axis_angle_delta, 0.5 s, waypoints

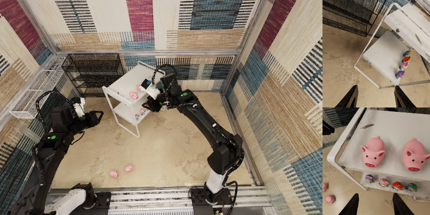R 380 6 330, 37 75 -55, 89 -46 -1, 51. L 330 254 299, 81 -32 -48, -7 -88 47, 53. Camera -117 -60 898, 63 -1 -78, -3 -100 -1

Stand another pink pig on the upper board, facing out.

right position: -10.8 5.6 -15.7; rotation: 0.14 0.02 0.99 32.4; gripper: 5.1
left rotation: -0.33 0.89 -0.30 0.1; gripper: 5.3
